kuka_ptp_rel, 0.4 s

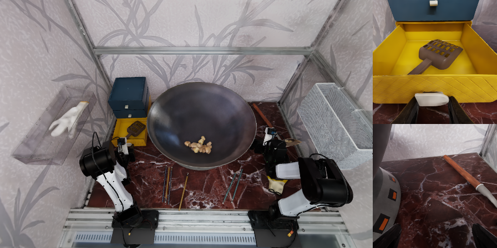R joints -3 90 19 48 -1 4, 381 -323 86, 92 -4 -39, -7 -100 -6, 88. L joints 27 115 17 77 21 9, 362 409 36, 94 5 -32, 5 -100 -1, 36. Camera -117 70 881, 60 1 -80, 1 -100 -1

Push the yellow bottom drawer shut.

L: PTP_REL {A1 -0.98, A2 2.50, A3 2.25, A4 -0.74, A5 -1.17, A6 0.29}
L: GRIP(0.0)
